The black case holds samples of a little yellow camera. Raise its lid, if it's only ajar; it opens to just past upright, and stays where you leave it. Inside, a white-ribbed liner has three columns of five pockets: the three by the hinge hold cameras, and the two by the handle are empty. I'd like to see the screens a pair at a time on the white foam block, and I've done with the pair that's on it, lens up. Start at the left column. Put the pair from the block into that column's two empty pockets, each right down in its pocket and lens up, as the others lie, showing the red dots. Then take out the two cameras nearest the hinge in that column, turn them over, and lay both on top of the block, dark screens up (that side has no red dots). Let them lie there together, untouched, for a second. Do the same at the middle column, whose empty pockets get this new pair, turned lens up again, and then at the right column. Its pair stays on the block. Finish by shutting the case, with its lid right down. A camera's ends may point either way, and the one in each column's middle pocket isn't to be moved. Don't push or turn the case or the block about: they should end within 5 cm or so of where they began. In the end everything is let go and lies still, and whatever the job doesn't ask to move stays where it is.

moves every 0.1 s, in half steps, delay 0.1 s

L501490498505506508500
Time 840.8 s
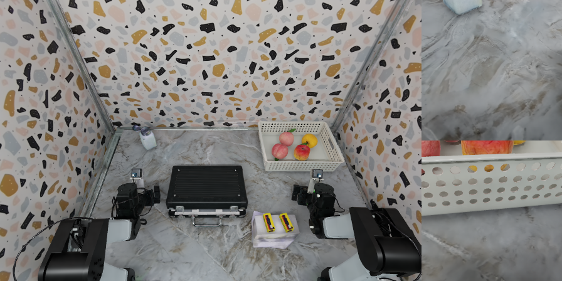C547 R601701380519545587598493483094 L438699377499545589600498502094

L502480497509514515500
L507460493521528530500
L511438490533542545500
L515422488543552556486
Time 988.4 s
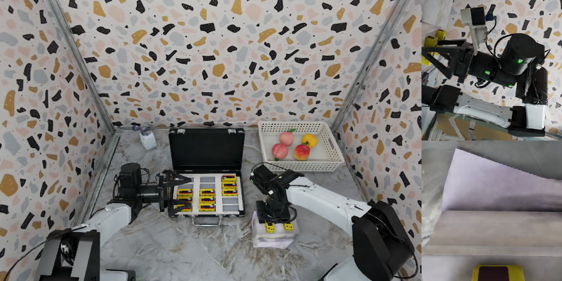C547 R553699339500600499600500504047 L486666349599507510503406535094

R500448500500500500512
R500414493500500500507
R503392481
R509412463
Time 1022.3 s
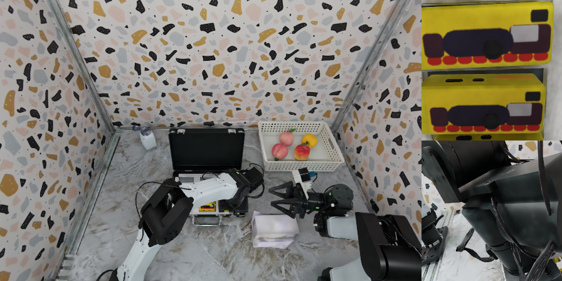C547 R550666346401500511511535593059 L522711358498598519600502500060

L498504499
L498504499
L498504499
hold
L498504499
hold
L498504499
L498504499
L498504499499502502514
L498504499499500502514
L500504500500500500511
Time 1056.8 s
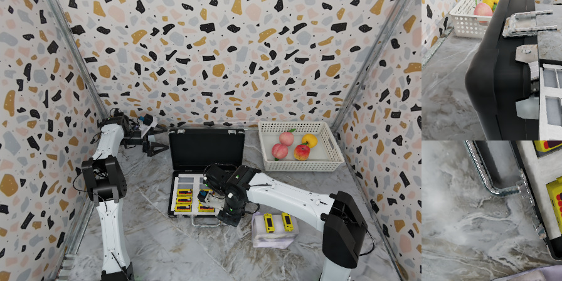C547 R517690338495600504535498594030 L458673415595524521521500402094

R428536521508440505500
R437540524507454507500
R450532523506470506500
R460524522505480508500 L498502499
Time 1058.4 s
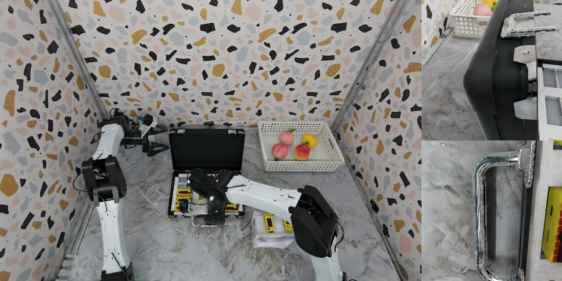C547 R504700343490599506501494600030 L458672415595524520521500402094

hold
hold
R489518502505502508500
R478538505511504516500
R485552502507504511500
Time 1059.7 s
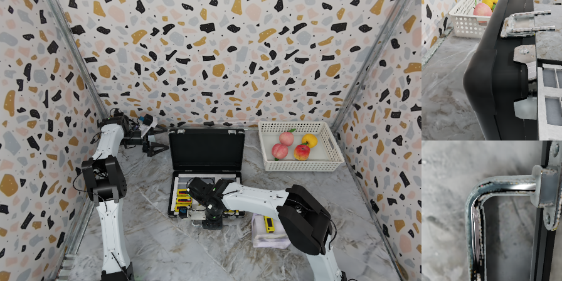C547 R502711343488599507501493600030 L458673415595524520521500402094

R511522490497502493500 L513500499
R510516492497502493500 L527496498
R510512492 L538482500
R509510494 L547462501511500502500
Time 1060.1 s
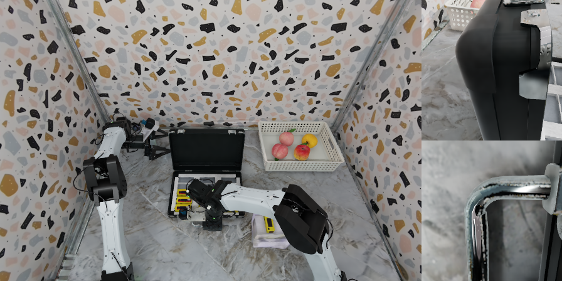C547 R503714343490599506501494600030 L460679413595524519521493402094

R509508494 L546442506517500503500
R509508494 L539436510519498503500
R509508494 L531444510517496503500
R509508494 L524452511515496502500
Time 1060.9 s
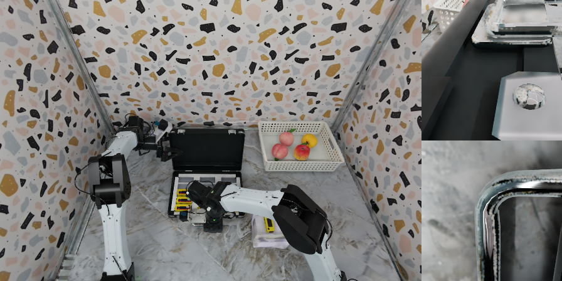C547 R503715341491600504501496600010 L471679413595525518520493402094

R500502504503502502491 L503446476513498501500
R498500506503502502491 L501434453514498509500
R498502506503502502491 L499424442515500514500
R499502509 L499422435514502523500
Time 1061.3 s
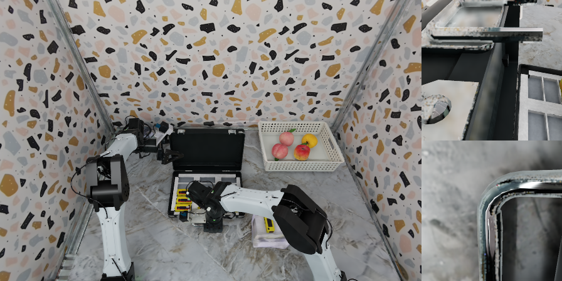C547 R503715341491600504501496600010 L472677407595527517521491403094

R499502509 L497428430511504531500
R499502509 L499434419510508533500
R499502509 L500434410506510535500
R499502509 L502442404504510535500
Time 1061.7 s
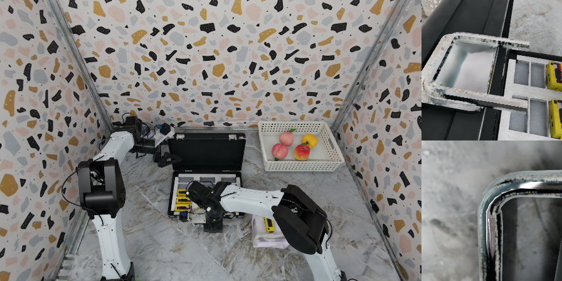C547 R503715341491600504500496600010 L471674400590541517520496402094

R497502508 L502450400501510536500
R497502508 L503466395498508537500
R497500508 L503474395498508537500
R497502508 L502482400495508537500
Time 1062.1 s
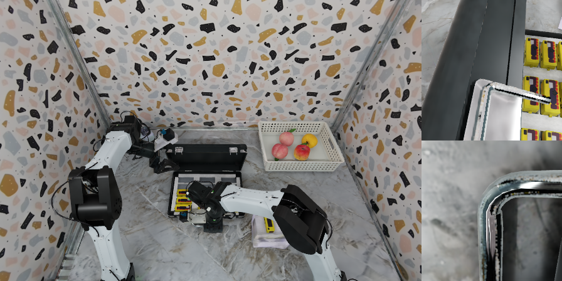C547 R503715341491600504500496600010 L471671388581557514517499401094

R497502508 L501488406495508537500
R499502509 L499496412494506536500
R499502509 L497504415493506533500
R498498503 L498504425493504529500
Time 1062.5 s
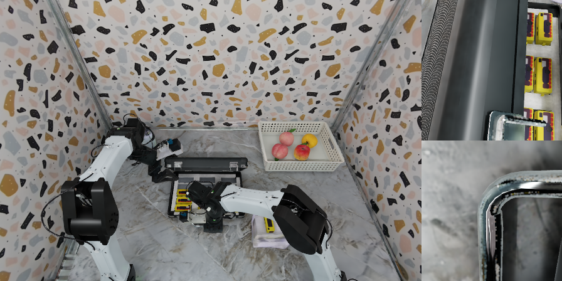C547 R503715341491600504500496600010 L471672377570571511513502401094

R498496499 L497504434491504525500
R499492502 L496502443492502521500
R499490502 L496500450492500516500
R499484502502504504518 L496496457493500512500
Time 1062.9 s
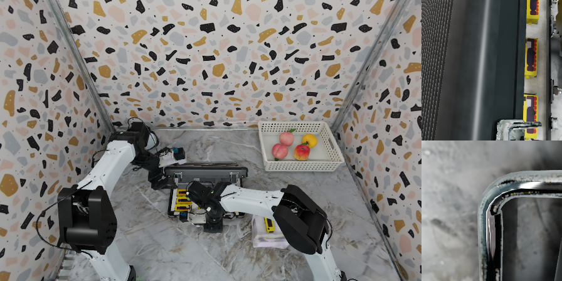C547 R503715341491600504500496600010 L471674371561578509510503401094

R499478502502504504517 L498492466493498507500
R499466502502502504514 L498490470494498506500
R494452501504500505500 L497490467494498506500
R493426500504500505500 L498492466493498507500
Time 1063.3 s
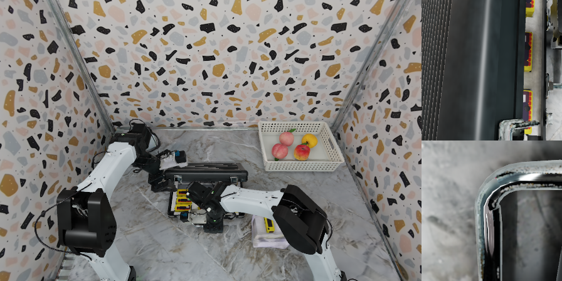C547 R504715341493600504502496600026 L471675369559580508509503400094

R488400500505500508500 L497494463492498509500
R502376497507498511500 L499496461493498507500
R521366490507498511500 L498500458493498507500
R556378479506498509540 L498504454494496506493
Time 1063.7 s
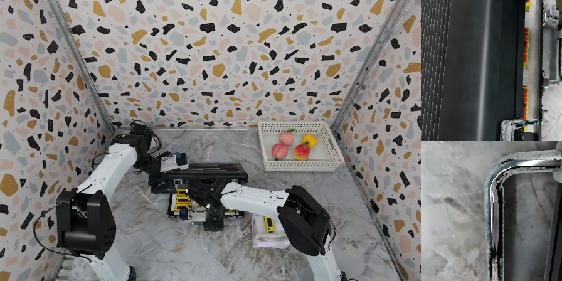C547 R505707340493600504502496600026 L471676367557582507509502400094

R580398475503498507540 L498508454495496504493
R600424469502498504540 L497518453496496502487
R607436473501498503529 L497524453497496501491
R604442474502498504520 L497538456499496502484
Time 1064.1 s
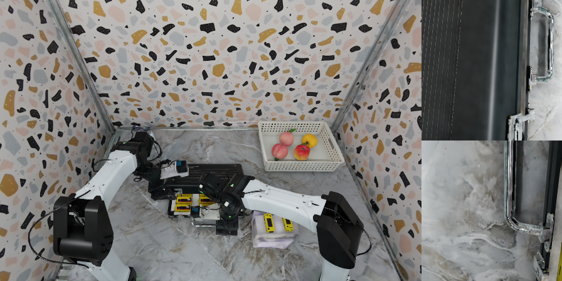C547 R517694335492599506503494600081 L471680362556583505509501400083

R600442473501496506505 L498544458499496502488
R595444473503494507500 L498550470502498501484
R591446472501494506500 L498552480504498500489
R581452473501492506500 L499546490506498502491
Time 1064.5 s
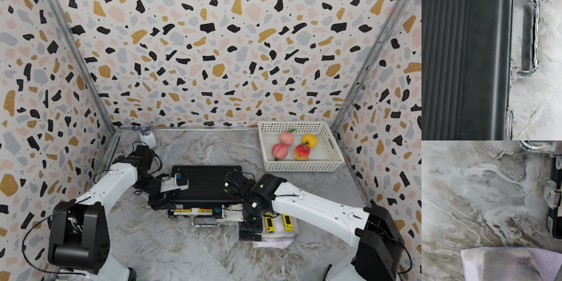C547 R533688332492599507505494600093 L471690355555583503509497400063

R575458472500492504500 L499538497507498500500
R567464474500492504500 L498528506509498501500
R559468474498494503500 L499526509509498501500
R550470477498494506500 L500522512509498501500
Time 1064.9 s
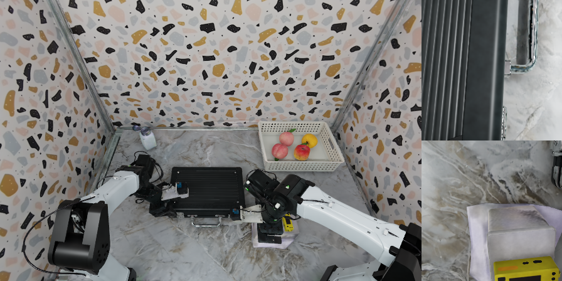C547 R545683329492599508504493600093 L470698352555583502509497400058

R543472477498494506500 L500522512507498500500
R534476479498492506500 L497524508
R526478481498492506500 L495526504
R516484486498494506500 L494526501498496506500
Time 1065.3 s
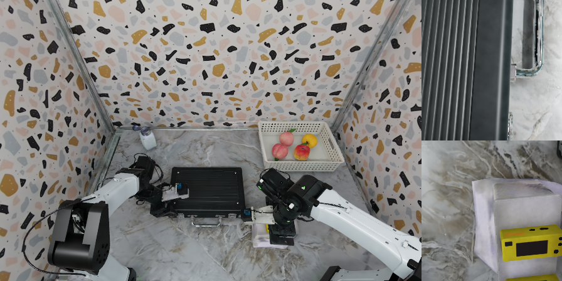C547 R552680327492599507504493600093 L471699353558581505509500400057

R509486489500494504500 L491526499497496508500
R503488492501496506500 L489524498497496508500
R500488493500496507500 L490524496496496510500
R499488494500496507500 L490524496496496510500
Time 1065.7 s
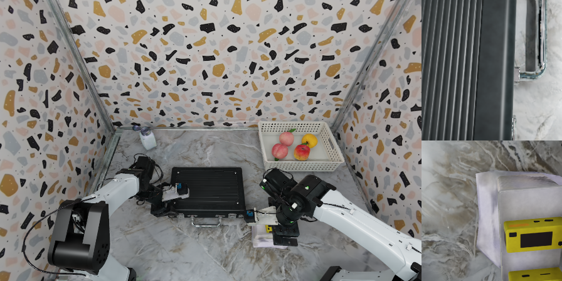C547 R554680326493600506503494600093 L472699354559581506509501400057

R499486494500496507500 L489524495496496510500
R499488494501496506500 L489524495496496510500
R498490496 L489524495496496510500
R498494499 L489524495496496510500
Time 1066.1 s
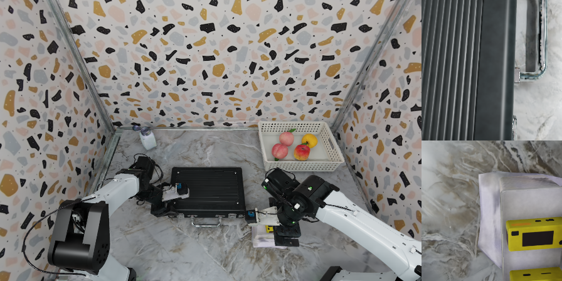C547 R554679325491599506502494600093 L472699354559581506509501400057

L489524495496496510500
L489524495496496510500
R498498503 L489524495496496510500
R498498503 L489524495496496510500
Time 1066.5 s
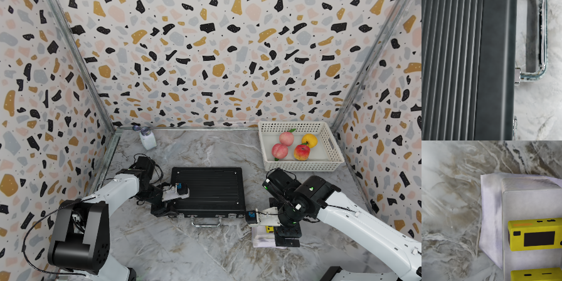C547 R554678325490599506501494600093 L472699354559580506509501400057

R498498503 L489524495495496511500
R498498503 L489524495495496511500
L489524495495496511500
L489524495496496510500
L489524495496496510500
L489506495495496511500
L489488495495496511500
L483448497496496510538
L478408498496496510538
L451384502501496506522
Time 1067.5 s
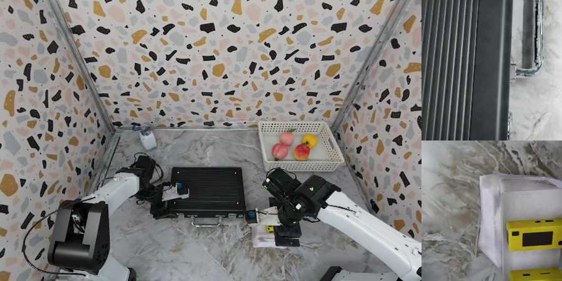C547 R554678325490599506501494600093 L471697353557582504509499400083

L428378502
L409402490
L410424481
L428442476497508501500
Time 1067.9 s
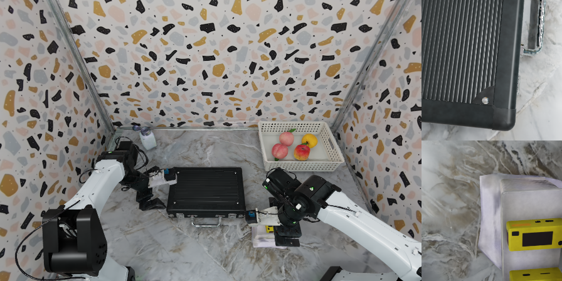C547 R554678325490599506501494600093 L460681356555583508513501401094

L438454478497510501500
L457466482498510499500
L467472484500508500500
L481478488
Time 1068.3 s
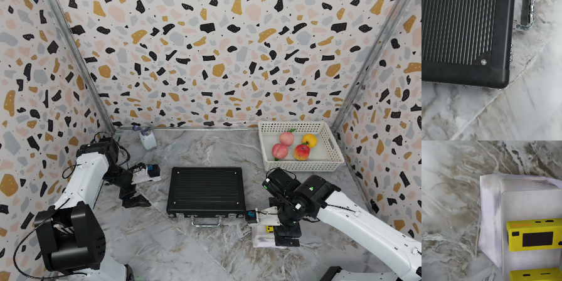C547 R554678325490599506501494600093 L450676355556583506512499401094

L490482494
L495486497
L496486500
L494486501
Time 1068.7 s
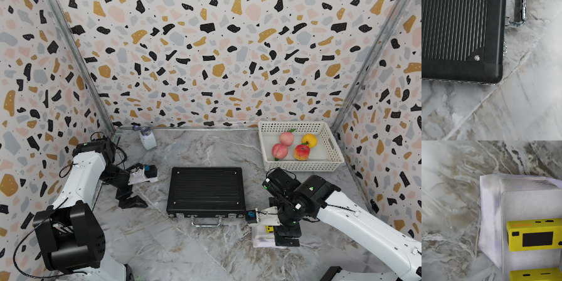C547 R554678325490599506501494600093 L449675353556583504509499400094

L494486501
L494490501
L497494498
L498496499
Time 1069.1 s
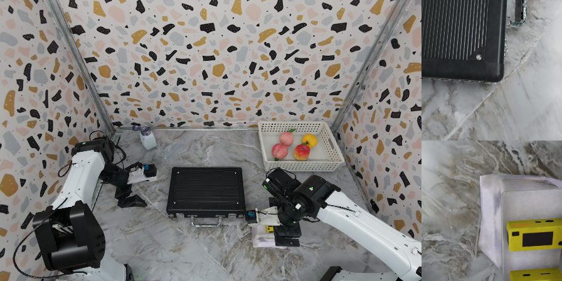C547 R554678325490599506501494600093 L448674354556583505509500400094

L500496500
L500496500
hold
hold
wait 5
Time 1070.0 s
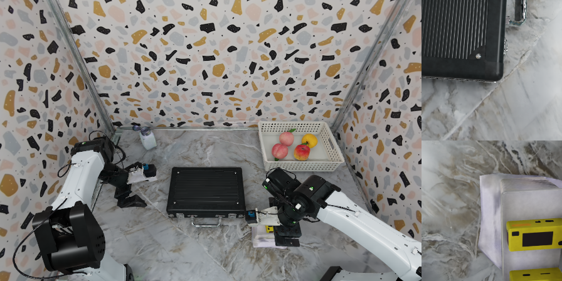C547 R554678325490599506501494600093 L448673353556583505509500400094

hold
hold
hold
hold
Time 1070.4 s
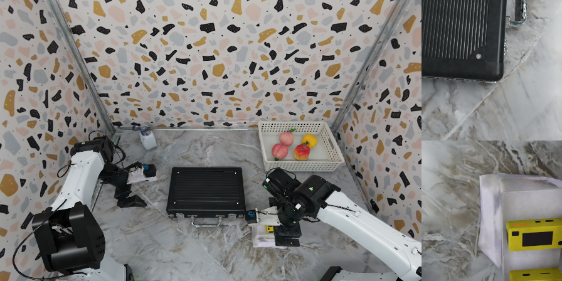C547 R554678325490599506501494600093 L448673353556583505509500400094

hold
hold
hold
hold
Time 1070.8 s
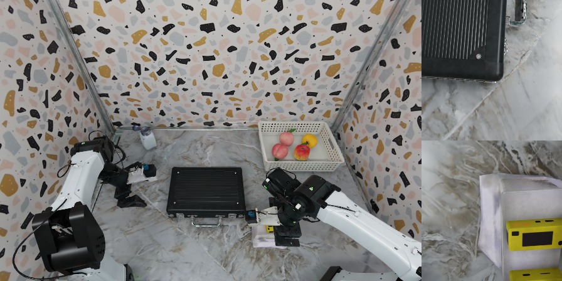C547 R554678325490599506501494600093 L448673353556583505509500400094

done
